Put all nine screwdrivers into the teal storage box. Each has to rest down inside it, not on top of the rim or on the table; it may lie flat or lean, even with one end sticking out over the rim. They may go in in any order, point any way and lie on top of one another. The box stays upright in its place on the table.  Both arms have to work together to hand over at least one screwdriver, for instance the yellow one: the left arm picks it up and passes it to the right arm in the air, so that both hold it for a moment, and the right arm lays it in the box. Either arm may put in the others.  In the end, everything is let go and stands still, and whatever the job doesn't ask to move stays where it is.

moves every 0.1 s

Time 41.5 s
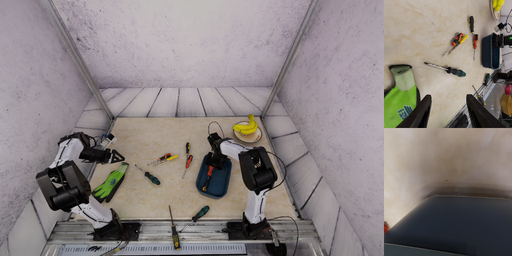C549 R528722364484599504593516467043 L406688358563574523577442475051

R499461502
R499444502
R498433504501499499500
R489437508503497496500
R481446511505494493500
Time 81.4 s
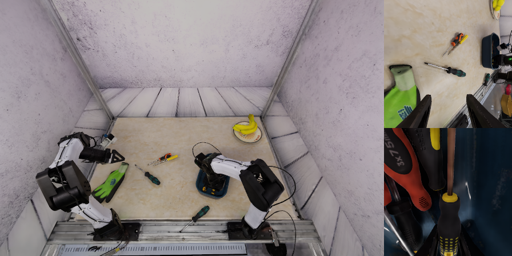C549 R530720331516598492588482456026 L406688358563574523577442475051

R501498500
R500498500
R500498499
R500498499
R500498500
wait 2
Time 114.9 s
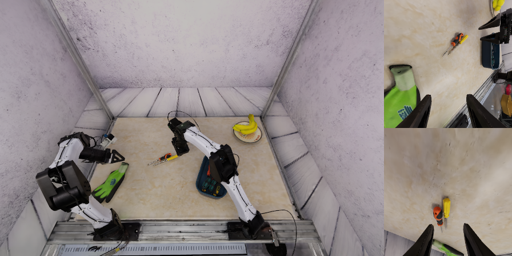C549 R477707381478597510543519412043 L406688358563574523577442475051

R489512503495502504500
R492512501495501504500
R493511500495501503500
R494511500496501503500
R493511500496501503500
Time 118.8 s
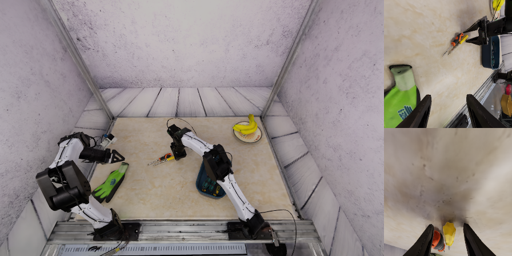C549 R472723383475596507539517409043 L406688358563574523577442475051

hold
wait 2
R500500501500501500460
R500500500500501500460
R500500500500500500479
R500499500500500500484
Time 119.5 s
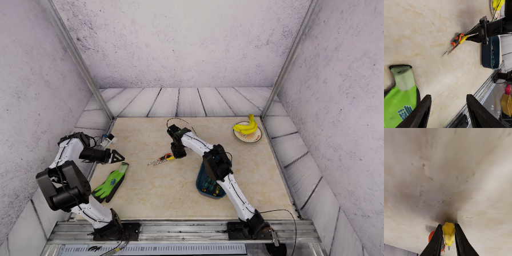C549 R472724383475597507539517409017 L406688358563574523577442475051

R500500500500500500484
R500499500500500500484
R505483499500499500490
R510466497500498500490
R529455492499494500490
R547447487499489501490
R555446485499487503490
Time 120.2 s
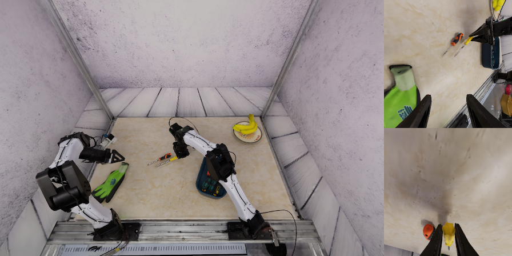C549 R480717380477597503544513411017 L406688358563574523577442475051

R555450487500487504490
R547460487500486505490
R531475485499487504490
R530478483498487504490
R533477483498486505490
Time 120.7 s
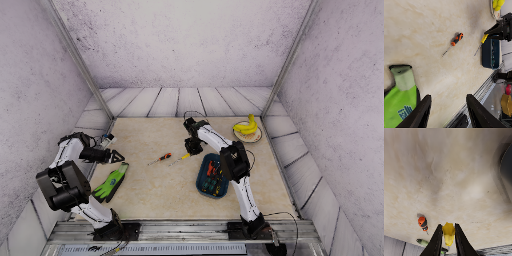C549 R496709377476597499554513417017 L406688358563574523577442475051

R540471480498485506490
R534470486499488506490
R533470485500488506490
R533472482499487506490
R539474476498485505490
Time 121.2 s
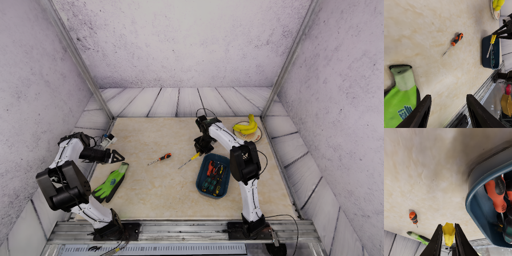C549 R510703375474596495563513424017 L406688358563574523577442475051

R532475480498488505490
R534476480499489505490
R535479478499488506490
R540480475498487506490
R532481479498489506490
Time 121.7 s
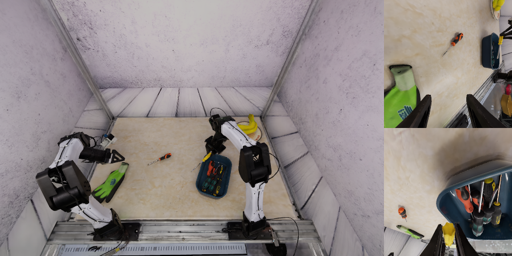C549 R525699371472596490571513430017 L406688358563574523577442475051

R526495482499490506490
R521510480499490506490
R520520480499491506490
R514511489501493506490
R506507498504496506490
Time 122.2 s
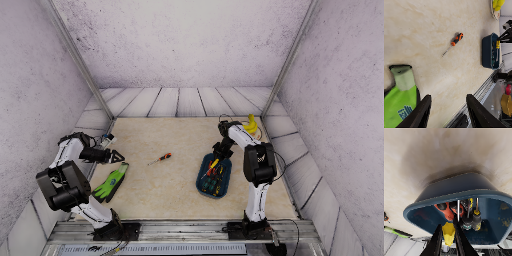C549 R534707366472595483576511436017 L406688358563574523577442475051

R498506501505497506490
R496511498503498505490
R496510497502498505490
R496508498502499505490
R497507497501499505490
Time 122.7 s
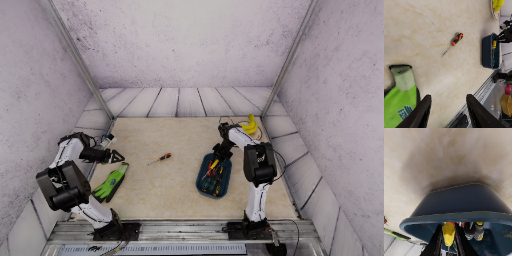C549 R534711367472595486577514437017 L406688358563574523577442475051

R497508496500499504490
R497507495500499504490
R497509495499499504490
R497510494498499504490
R497507494498499504490
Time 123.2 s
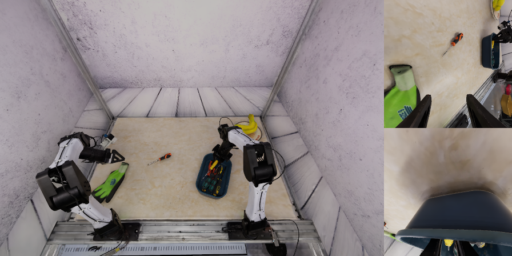C549 R534714368471595488577515438017 L406688358563574523577442475051

R497504493498499504490
R498501492498499504490
R498500492498499504490
R498500491498499504490
R498499493498499503490
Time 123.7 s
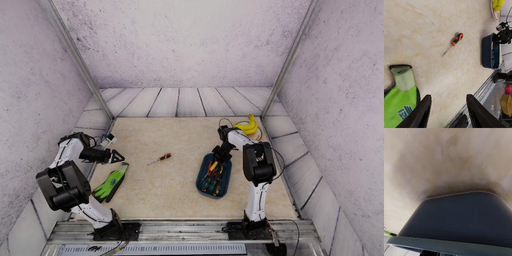C549 R533716366470594486577515438017 L406688358563574523577442475051

R498497497
R499496499
R500497499
R500497499
R501497499
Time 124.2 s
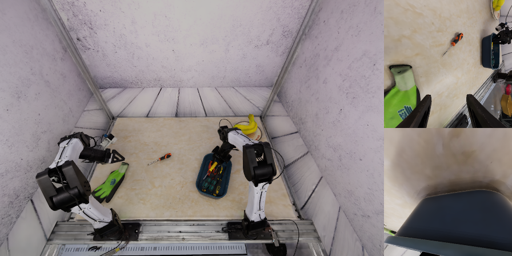C549 R532716366468594485577517439017 L406688358563574523577442475051

R501497499
R501497499
R501497500
R501497500
R501498501
R501498501
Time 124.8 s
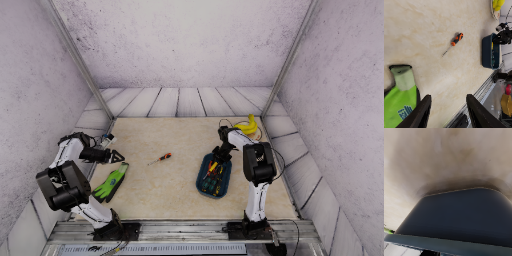C549 R532716365468594485577516439017 L406688358563574523577442475051

hold
hold
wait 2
R500500501500501500514
R500500501500501500513
R500500501500501500511
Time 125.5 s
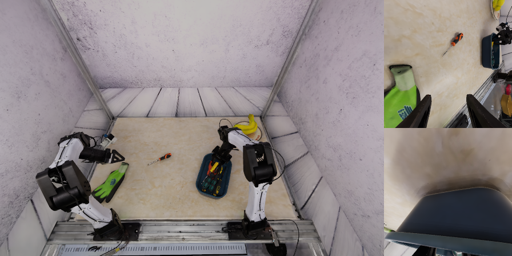C549 R532715365468594485577517439029 L406688358563574523577442475051

hold
hold
hold
R497479501
R495457502
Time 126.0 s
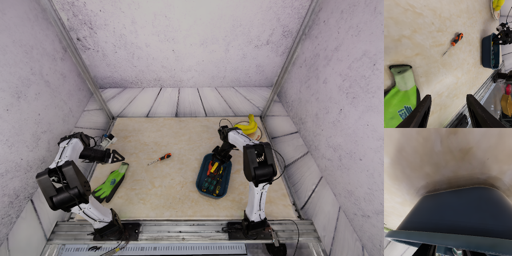C549 R532715365468594485577516438029 L406688358563574523577442475051

R480445506502503500500
R466444507503505500500
R456466502501507499505
R452487500499508498505
R456500502498510498500
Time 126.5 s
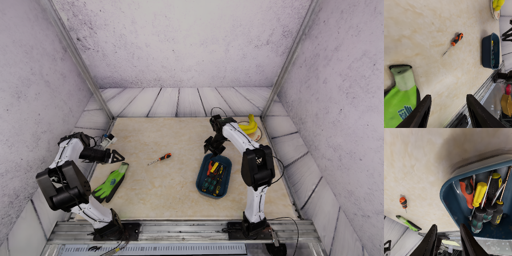C549 R519696368467594492574521436033 L406688358563574523577442475051

R457506509500512498508
R456510515502512498508
R456516517502512498500
R454517519503512498508
R453517520504513499508
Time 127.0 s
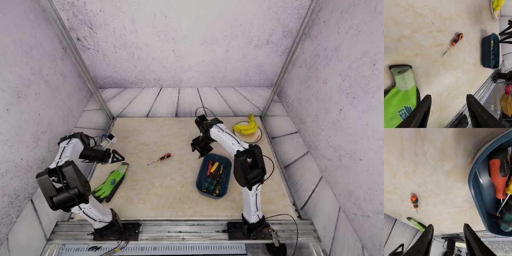C549 R502696370466594497566522428046 L406688358563574523577442475051

R454515520505513499500
R453515520505513499500
R452516521505513499500
R453516521505512499500
R453518519505511499500
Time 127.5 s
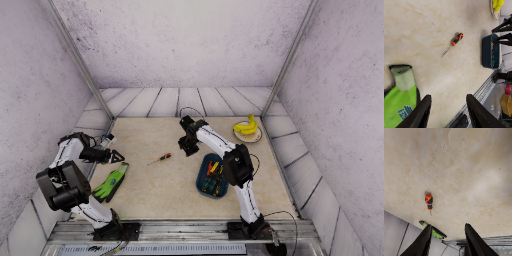C549 R485698374466594506556525421048 L406688358563574523577442475051

R455518518504511499500
R457518517504510499500
R467517514503508499500
R475521511503507498500
R480523510502506498500
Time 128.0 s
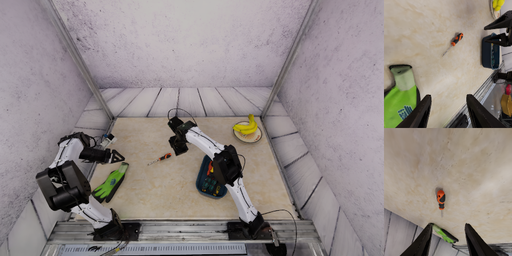C549 R473700378466593511549528418048 L406688358563574523577442475051

R480524510503505498500
R479523509503503498500
R481522508503502498500
R483519508503502499500
R485519507502502499500
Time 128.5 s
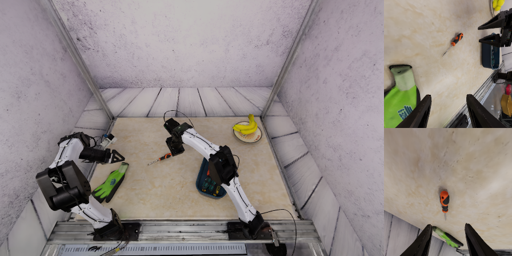C549 R468704379466593513546528416048 L406688358563574523577442475051

R485519507502502499500
R484520507502501498500
R486520505502501498500
R489519503502500498500
R493517502502500497500
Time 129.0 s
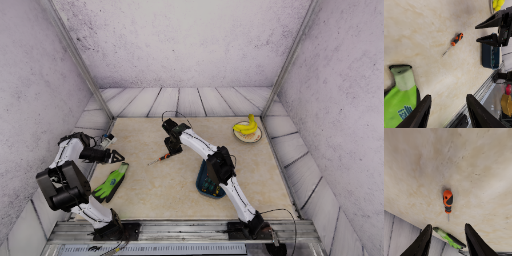C549 R465705380466593514545529415048 L406688358563574523577442475051

R493517503502500497500
R493517503
R493517502
R494515502
R496508502
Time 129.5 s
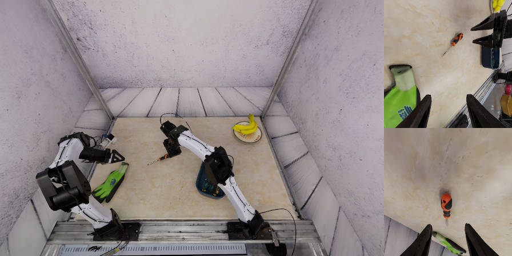C549 R464709380468594515546529416048 L406688358563574523577442475051

R498502503
R499498503
R500498502
hold
hold
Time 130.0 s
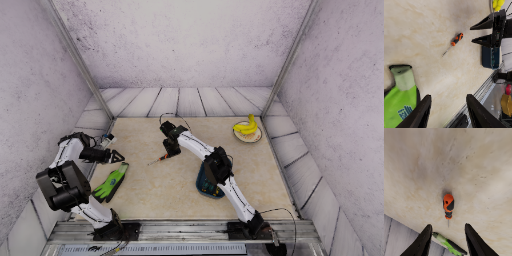C549 R463709381468593516545530416048 L406688358563574523577442475051

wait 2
R497512500
R494521501499501500500
R492527501
R492530499
R494524497
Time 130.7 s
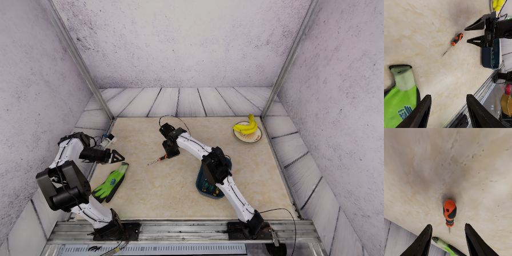C549 R461715382468593517544530416048 L406688358563574523577442475051

R494518498
R495515499
R495515500
R494513500
R493510501
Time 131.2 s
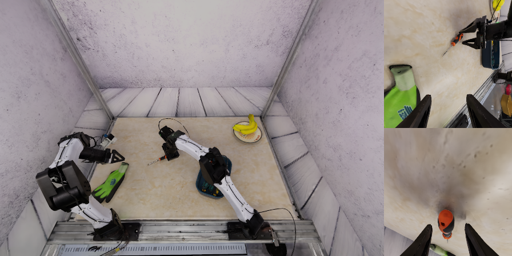C549 R460721382469594515544529415048 L406688358563574523577442475051

R493507502
R493506503
R495504502
R496503501
R497501499
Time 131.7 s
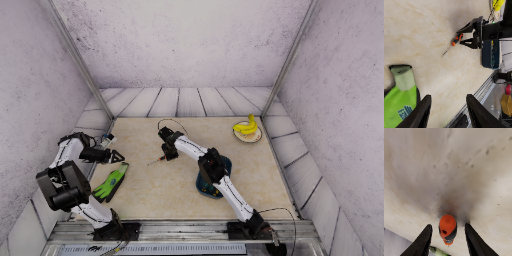C549 R459723383468594516544529415048 L406688358563574523577442475051

R497500499
R497500499
R497500499
R497500499
hold
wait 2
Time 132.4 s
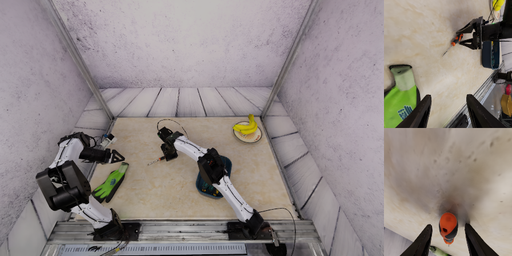C549 R458723383468593516545530416048 L406688358563574523577442475051

hold
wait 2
R501500501499500500460
R501500500499500500460
R501501500499500500472
R502501499499500500477
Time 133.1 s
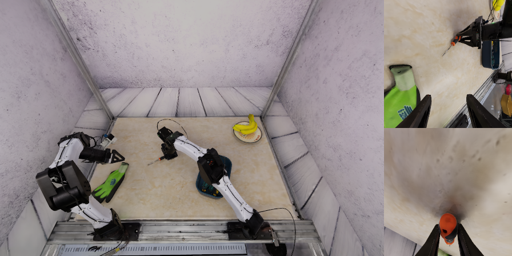C549 R458723383468593516544530416024 L406688358563574523577442475051

R502500499499500500477
R502501498499500500477
R507484497499499499490
R512468494499498498490
R523461490498495497490
R533456487498492496490
R539451487500490497490
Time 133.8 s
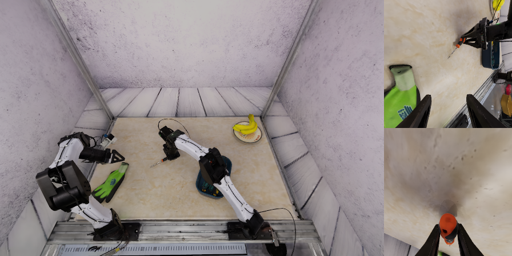C549 R464719380473596511549523416024 L406688358563574523577442475051

R531457492501492499490
R531463490501491498490
R532472487499489497490
R539475482498487495490
R532476487499489497490
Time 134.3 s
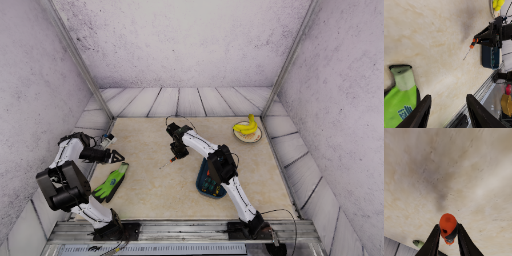C549 R476712376478597506557518420024 L406688358563574523577442475051

R533472488499488498490
R534471487499487497490
R541472482497485496490
R533475485498488497490
R534475484497487497490
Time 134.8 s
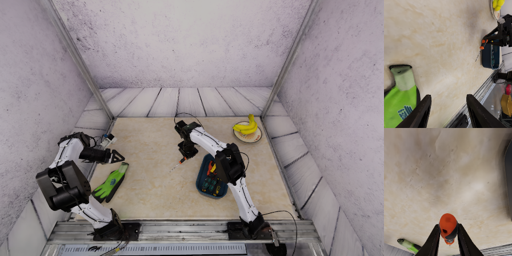C549 R490707372485599499568510428024 L406688358563574523577442475051

R536475482497486496490
R543475479495484495490
R536477483497488496490
R537476483497487496490
R539477481496486496490
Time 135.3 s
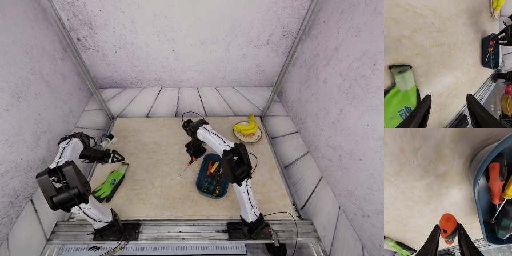C549 R501703368490599493577503436024 L406688358563574523577442475051

R546477478495485494490
R538479483496488495490
R539478482496487495490
R540478480495486496490
R547477477494485495490
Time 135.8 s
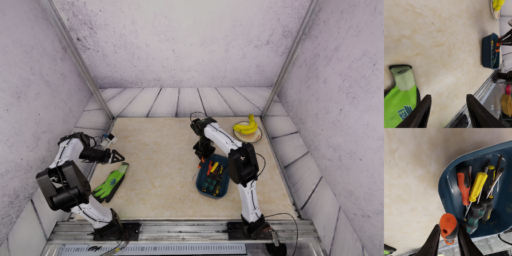C549 R516699363497599484586494449024 L406688358563574523577442475051

R539478481496489496490
R540481480496488496490
R541485478495487496490
R548487475493486496490
R538487481495490497490
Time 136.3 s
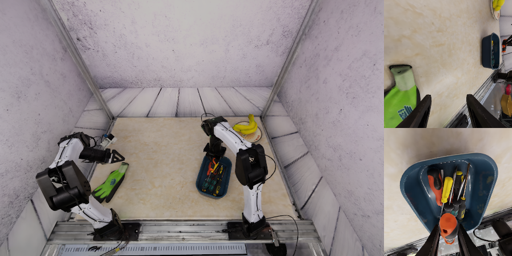C549 R530696358504597477590487459024 L406688358563574523577442475051

R532499483496490497490
R525513483497490497490
R524523483497491498490
R518516492500493499490
R511512501503495501490
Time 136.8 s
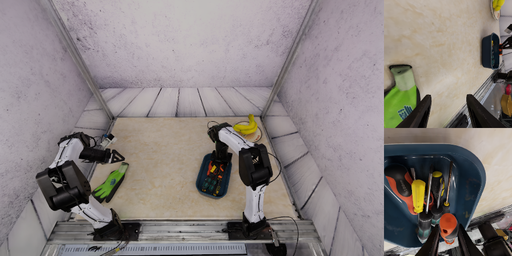C549 R539704352509595470593481468024 L406688358563574523577442475051

R504510505505496501490
R502513502504497501490
R502512500503498500490
R501510500
R502508500
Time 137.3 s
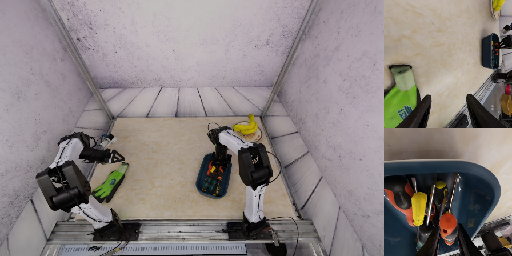C549 R539710354509596474594483469024 L406688358563574523577442475051

R502508499
R503509498
R502509497
R503510497
R503508496
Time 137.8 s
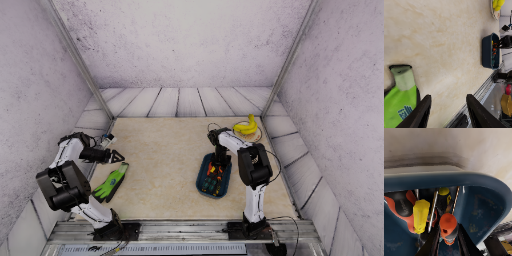C549 R539713354508597476594484469024 L406688358563574523577442475051

R503505495
R503504495
R503504495
R503504495
R503504495
R503504495
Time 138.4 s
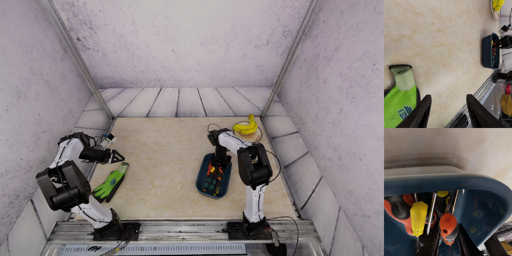C549 R539713354509597476594484469024 L406688358563574523577442475051

R502502496
R501501496
R501501496
R501500497
R500499498
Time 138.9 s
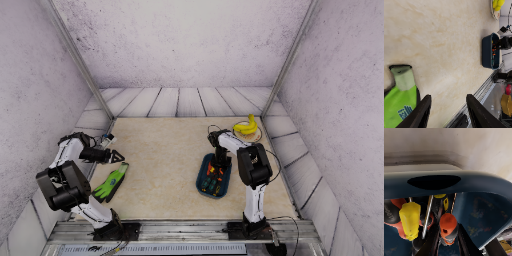C549 R540715353510596474594482470024 L406688358563574523577442475051

R499497501
R499497501
R499497501
R499497501500500501514
R499497501500500501513
R499497501500500501512
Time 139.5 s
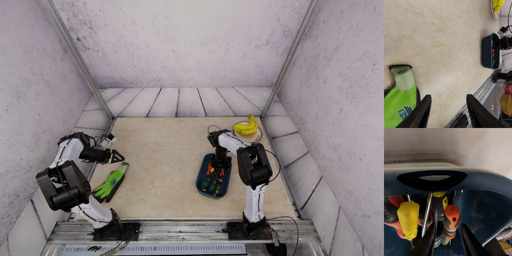C549 R540714353510596473594482470036 L406688358563574523577442475051

R498498502
R498498502
R499499502
R499485501
R500472501
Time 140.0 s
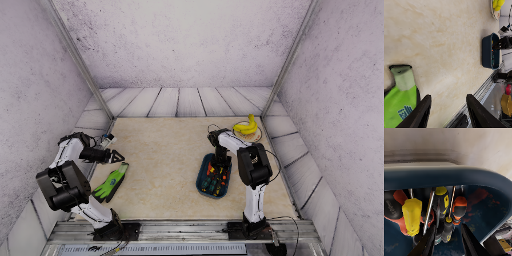C549 R539713353509596474594483470036 L406688358563574523577442475051

R500456501503500501540
R501447499506500502540
R502440496508500503532
R502437495509500503511
R502455495506500502506
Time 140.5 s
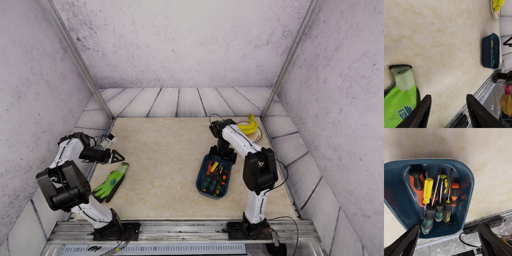C549 R539694355506598482594489469086 L406688358563574523577442475051

R502476494
R503492493
R502497496
R501497498
R501497499
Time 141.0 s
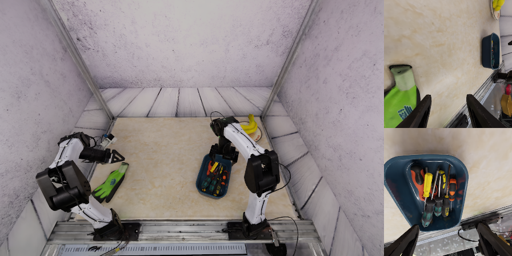C549 R539690354506598482594488469086 L406688358563574523577442475051

R501497499
R501497499
R501497499
R501498499
hold
hold
